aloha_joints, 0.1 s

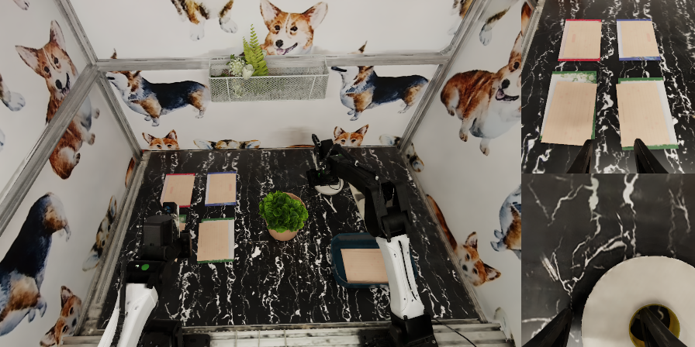R joints 12 142 116 -39 3 6, 564 -176 14, 42 6 -91, 13 -99 0, 66. L joints -4 47 34 -31 -3 -3, 266 296 156, 72 1 -69, 1 -100 0, 41. Camera -121 66 894, 64 -1 -77, -2 -100 -1
[-0.076, 0.814, 0.589, -0.535, -0.050, -0.058, 0.44, 0.213, 2.472, 2.026, -0.677, 0.050, 0.098, 0.71]

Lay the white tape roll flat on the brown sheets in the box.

[-0.076, 0.814, 0.589, -0.535, -0.050, -0.058, 0.45, 0.214, 2.477, 2.026, -0.694, 0.056, 0.102, 0.67]
